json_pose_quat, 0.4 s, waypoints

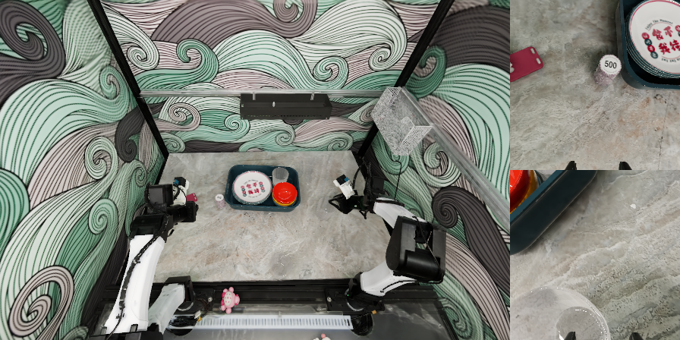R 366 -296 96, 52 50 -69, 58 -80 -13, 34. L 260 284 214, 64 -19 -74, -8 -98 18, 29. Camera -125 53 884, 65 0 -76, 0 -100 0
{"right": {"position": [0.366, -0.296, 0.096], "rotation": [0.179, -0.882, -0.260, -0.350], "gripper": 0.034}, "left": {"position": [0.260, 0.284, 0.214], "rotation": [0.100, 0.933, -0.008, 0.344], "gripper": 0.029}}

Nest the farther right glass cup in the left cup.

{"right": {"position": [0.370, -0.299, 0.091], "rotation": [0.166, -0.887, -0.255, -0.348]}, "left": {"gripper": 0.030}}
